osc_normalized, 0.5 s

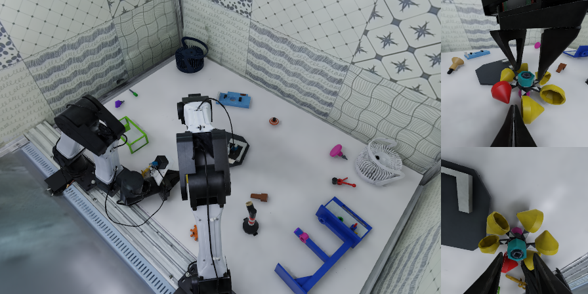R 256 -28 77, 0 -5 -100, -83 -55 3, 44. L 202 15 40, 94 -28 -20, -29 -96 0, 0. Camera -112 -423 856, 46 40 -79, 66 -75 0

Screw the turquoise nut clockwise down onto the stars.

[0.005, -0.001, 0.000, 0.000, 0.000, 0.000, -0.01, 0.000, 0.000, 0.000, 0.000, 0.000, 0.000, 1.00]
